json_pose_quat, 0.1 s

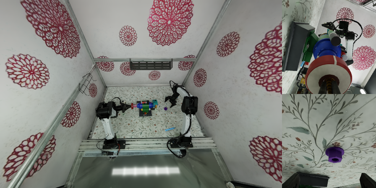R 387 -262 66, -17 36 -92, -87 -49 -3, 83. L 344 178 105, 17 -98 1, 34 7 94, 7. Camera -137 65 878, 65 -1 -76, -2 -100 0
{"right": {"position": [0.387, -0.262, 0.066], "rotation": [0.113, -0.848, 0.490, 0.168], "gripper": 0.083}, "left": {"position": [0.344, 0.178, 0.105], "rotation": [0.707, 0.680, 0.183, -0.062], "gripper": 0.007}}

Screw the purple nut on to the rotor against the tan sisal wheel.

{"right": {"position": [0.381, -0.263, 0.066], "rotation": [0.106, -0.845, 0.492, 0.179]}, "left": {"position": [0.344, 0.179, 0.105], "rotation": [0.707, 0.680, 0.184, -0.063], "gripper": 0.000}}
